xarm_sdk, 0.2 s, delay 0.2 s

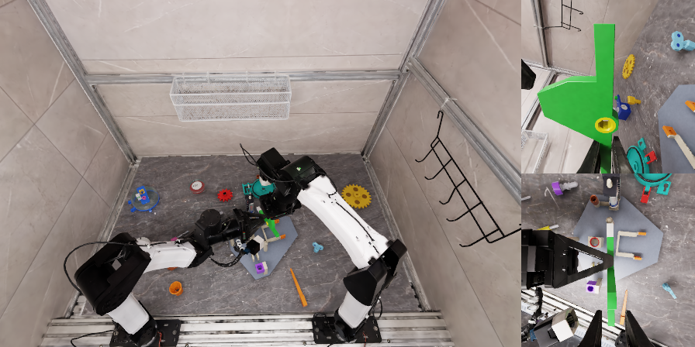R 271 -89 256, 17 19 -97, 38 -92 -11, 22. L 297 -55 175, 38 -92 -12, -31 -1 -95, 10. Camera -104 -50 896, 64 0 -77, -2 -100 -1
right.set_servo_cartesian([270.9, -88.6, 255.9, -173.5, -13.1, 21.0])
right.set_gripper_position(201)
left.set_servo_cartesian([296.9, -55.2, 174.7, -97.2, -16.9, -155.2])
left.set_gripper_position(87)

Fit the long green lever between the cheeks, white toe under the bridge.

right.set_servo_cartesian([273.6, -84.6, 239.6, -173.0, -13.3, 21.4])
right.set_gripper_position(199)
left.set_servo_cartesian([297.0, -55.2, 174.2, -97.3, -17.0, -155.0])
left.set_gripper_position(0)
